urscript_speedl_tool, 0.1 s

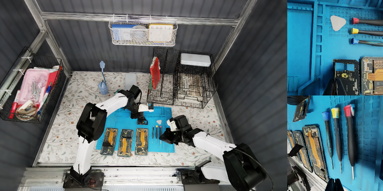R 129 877 303, -65 75 15, 73 66 -14, 0. L 17 879 442, 50 86 -10, -1 -11 -99, 1. Camera 932, 2 82 57, 100 -3 0

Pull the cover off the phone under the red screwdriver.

speedl(in_tool([0.000, 0.000, 0.000, 0.00, 0.00, 0.00]), a=5) # right
rq_move(255) # right
speedl(in_tool([0.002, -0.004, 0.001, -0.02, -0.03, 0.01]), a=5) # left
rq_move(255) # left
